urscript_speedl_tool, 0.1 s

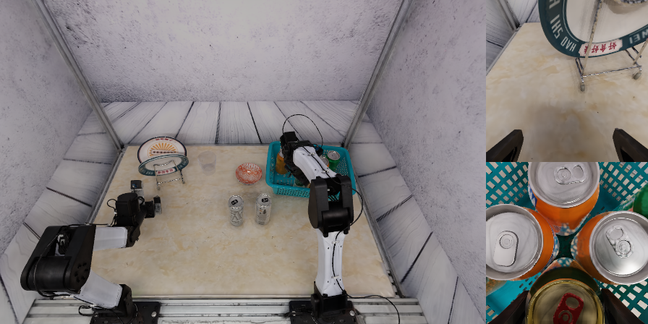R 245 783 616, 41 87 27, 58 -2 -81, 66. L -395 814 523, -13 50 86, 99 6 11, 88. Camera 884, 0 75 66, 100 1 0

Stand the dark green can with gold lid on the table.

speedl(in_tool([0.134, -0.008, -0.199, 0.04, 0.07, 0.01]), a=5) # right
rq_move(182) # right
speedl(in_tool([0.000, 0.000, 0.000, 0.00, 0.00, 0.00]), a=5) # left
rq_move(0) # left
